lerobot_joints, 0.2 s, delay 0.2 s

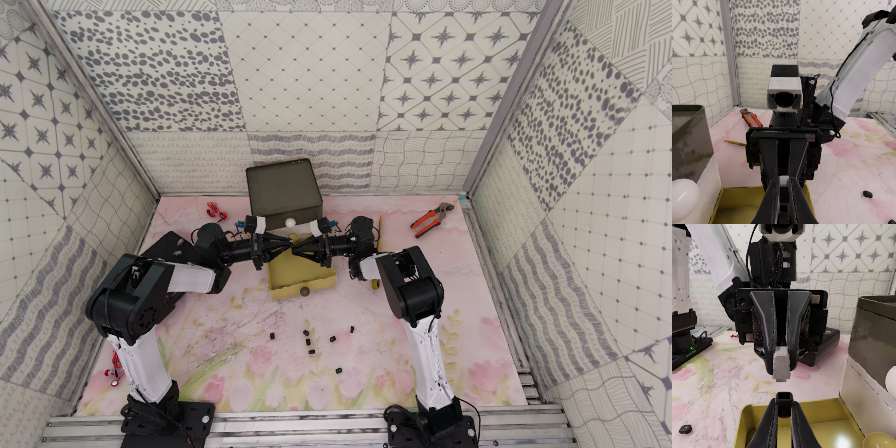R joints 23 134 76 64 -78 7, 388 40 157, -19 98 3, 98 19 -2, 11. L joints -13 110 49 65 64 -3, 383 59 197, 22 -97 4, -98 -22 3, 9. Camera -91 -79 908, 61 2 -79, 4 -100 1
{"right_j1.pos": 23.4, "right_j2.pos": 133.7, "right_j3.pos": 76.5, "right_j4.pos": 64.3, "right_j5.pos": -78.4, "right_j6.pos": 7.3, "right_grip.pos": 12, "left_j1.pos": -13.3, "left_j2.pos": 110.4, "left_j3.pos": 49.0, "left_j4.pos": 64.5, "left_j5.pos": 64.1, "left_j6.pos": -3.5, "left_grip.pos": 9}

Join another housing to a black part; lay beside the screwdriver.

{"right_j1.pos": 23.4, "right_j2.pos": 133.7, "right_j3.pos": 76.5, "right_j4.pos": 64.7, "right_j5.pos": -78.4, "right_j6.pos": 7.3, "right_grip.pos": 0, "left_j1.pos": -13.4, "left_j2.pos": 111.1, "left_j3.pos": 49.4, "left_j4.pos": 66.0, "left_j5.pos": 64.5, "left_j6.pos": -3.8, "left_grip.pos": 0}
